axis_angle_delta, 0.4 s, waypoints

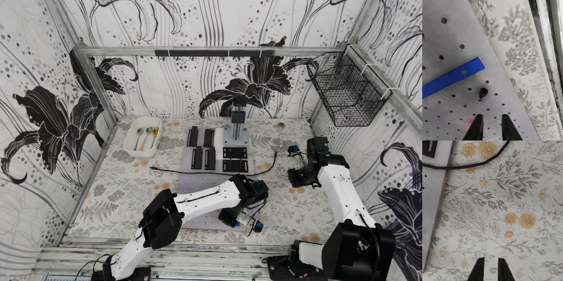R 262 -349 145, 33 5 -94, 14 -99 0, 13. L 165 -82 63, 4 15 -99, -83 55 5, 21. Camera -128 -11 869, 65 -3 -76, -7 -100 -2

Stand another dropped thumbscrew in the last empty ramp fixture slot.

right position: 0.0 0.0 0.0; gripper: 1.2
left position: 0.2 -0.9 0.8; rotation: -0.02 -0.15 -0.99 21.4; gripper: 2.2
